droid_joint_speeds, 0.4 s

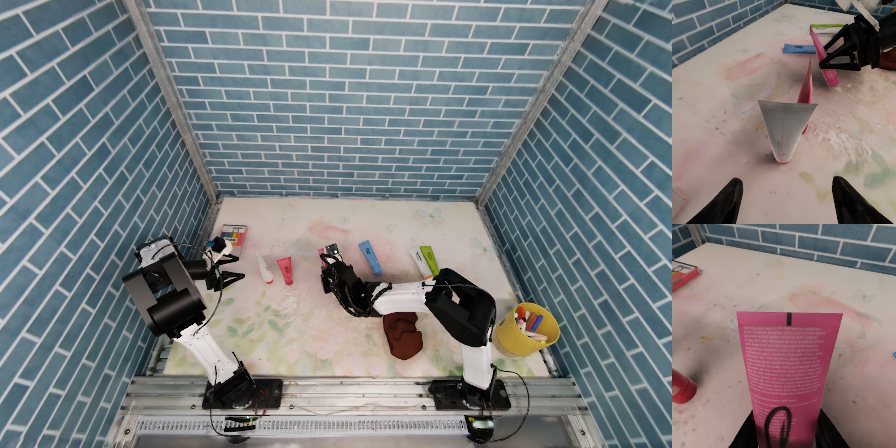R joints 56 115 63 19 28 18, 350 82 85, 80 35 -49, 40 -92 -1, 36. L joints 37 108 74 -78 60 113, 310 356 143, 37 -81 -46, -90 -44 4, 63. Camera -143 85 893, 64 -2 -77, 0 -100 3

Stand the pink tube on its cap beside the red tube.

[0.14, 0.35, -0.04, 0.87, 0.11, -0.32, 0.68, 0.00, 0.00, 0.00, 0.00, 0.00, 0.00, 0.33]
